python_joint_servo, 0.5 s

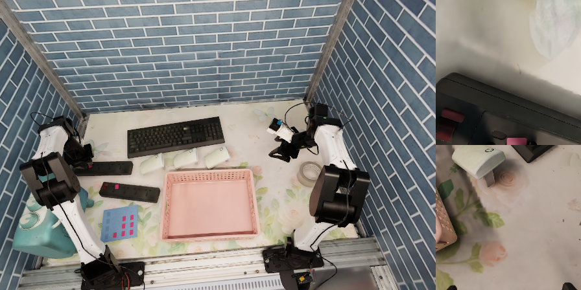R joints -17 97 79 -60 -40 -72, 361 -297 161, 33 58 -75, 87 -50 0, 73. L joints 21 133 113 -70 0 0, 422 465 42, 0 1 -100, 36 -93 -1, 23. Camera -119 -46 904, 57 -4 -82, -9 -100 -1
right.servo_j([-0.290, 1.687, 1.387, -1.050, -0.704, -1.260])
right.gripper.move(0.073)
left.servo_j([0.359, 2.317, 1.978, -1.224, 0.001, -0.007])
left.gripper.move(0.023)

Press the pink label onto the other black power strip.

left.servo_j([0.358, 2.343, 2.173, -1.409, 0.006, 0.006])
left.gripper.move(0.024)
